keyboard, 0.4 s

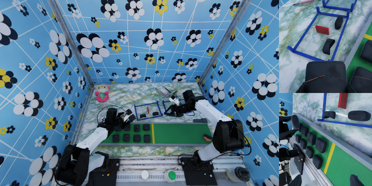R 200 730 403, -77 64 1, 62 75 22, 66. L -81 781 394, 65 57 51, 55 12 -83, 52. Camera 893, -1 77 63, 100 1 0

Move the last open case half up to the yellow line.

R> d37 f7 s13 e5 l6 L> a46 f3 s8 k3 e2 j2 x14
